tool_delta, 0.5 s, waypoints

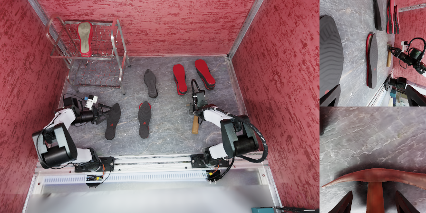R 238 933 459, 9 87 48, 98 0 -19, 65. L -272 841 391, 82 44 37, 46 -89 4, 94. Camera 955, 1 89 46, 100 -1 0

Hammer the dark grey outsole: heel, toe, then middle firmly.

R499500500500500498460 L499500500500500500501
